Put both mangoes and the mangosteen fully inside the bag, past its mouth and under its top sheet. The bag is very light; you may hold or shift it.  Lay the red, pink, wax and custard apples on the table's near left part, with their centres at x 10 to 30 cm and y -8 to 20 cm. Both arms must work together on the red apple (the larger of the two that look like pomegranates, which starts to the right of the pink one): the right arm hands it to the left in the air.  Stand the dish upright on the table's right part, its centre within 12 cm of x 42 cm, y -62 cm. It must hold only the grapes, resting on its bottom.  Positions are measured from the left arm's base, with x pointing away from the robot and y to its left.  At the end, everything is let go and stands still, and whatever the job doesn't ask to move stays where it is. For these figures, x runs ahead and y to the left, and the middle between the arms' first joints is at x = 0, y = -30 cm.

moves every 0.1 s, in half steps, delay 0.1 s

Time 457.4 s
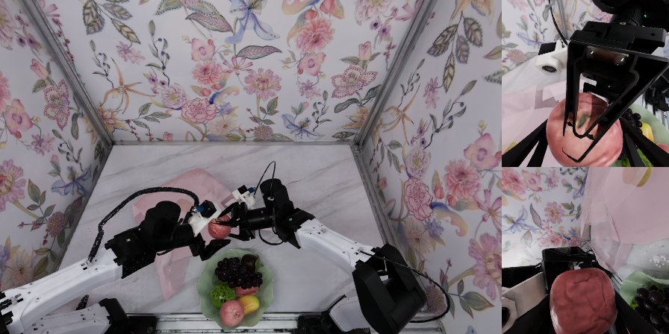C549 R481669339404527494527596502062 L480674340578548540545500411088

L505480509507498495490
L505482509507498495490
L503484504505500495490
L504488502502500496490
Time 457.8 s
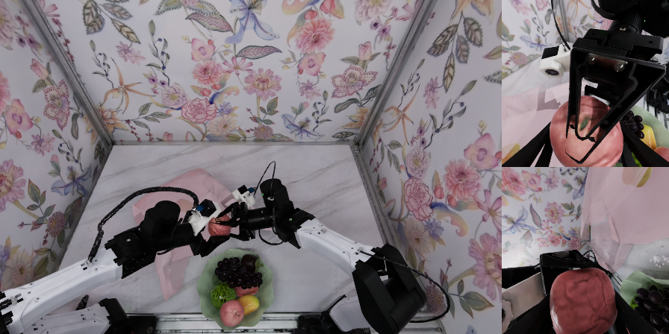C549 R481669339404527494527596502062 L481673341579546541546502411072

L502492502500500498490
L500494500500500498490
L500496500500500498490
L500496500500500500490
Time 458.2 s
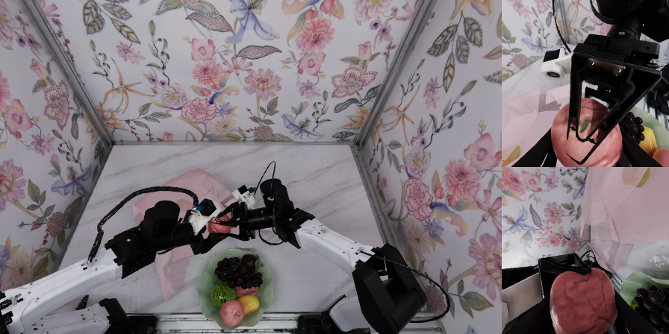C549 R481669339404527495527596502062 L481672341579545542546502411059

L500496500500500500490
L500496500500500500495
L500496500500500500495
L500496500500500500495
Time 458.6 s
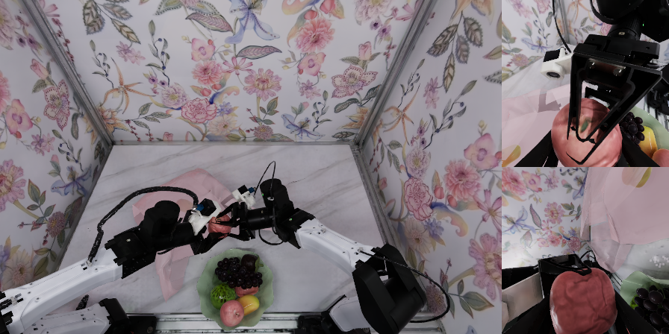C549 R481669339404527495527596502062 L481672341579545542546502411057

L500496500500500500505
L500496500
L500496500
L500496500
L500496500
L500496500
hold
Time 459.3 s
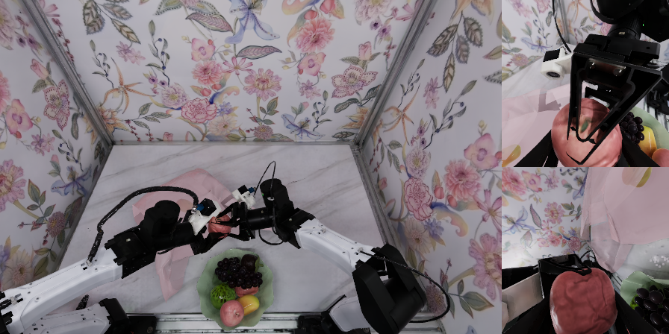C549 R481669339404527495527596501062 L481672341579546541546502411057

hold
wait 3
R500500500500500500531
R500500500500500500531
R500500500500500500518
